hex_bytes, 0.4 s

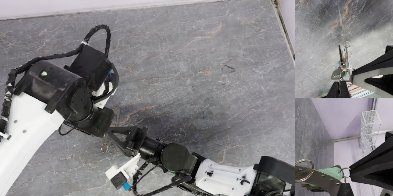R -95 585 111, -91 1 41, 7 -98 18, 2. L -125 563 121, 8 100 -6, 91 -9 -39, 2. Camera 741, 0 94 33, 100 0 0

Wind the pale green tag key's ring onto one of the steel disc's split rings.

80A80A80281381D820FFF7FA7E88036E683A810FFF
